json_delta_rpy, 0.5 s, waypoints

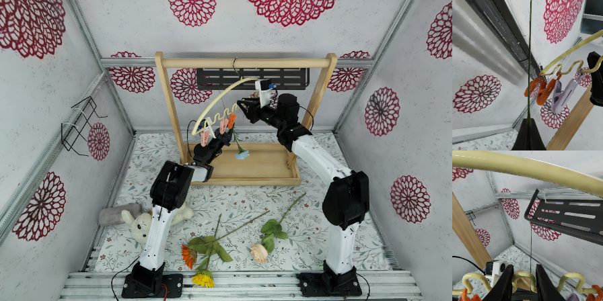R 536 -11 384, 65 76 -1, 74 -63 -22, 25. L 554 27 253, 67 -60 44, -71 -35 61, 1. Camera -122 59 891, 64 -1 -77, -1 -100 0

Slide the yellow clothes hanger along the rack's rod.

{"right": {"position": {"x": 1.4, "y": 4.4, "z": -10.5}, "rotation": {"roll": -0.8, "pitch": 1.9, "yaw": -0.5}, "grip": 0.44}, "left": {"position": {"x": 0.0, "y": -0.1, "z": 0.0}, "grip": 0.00}}
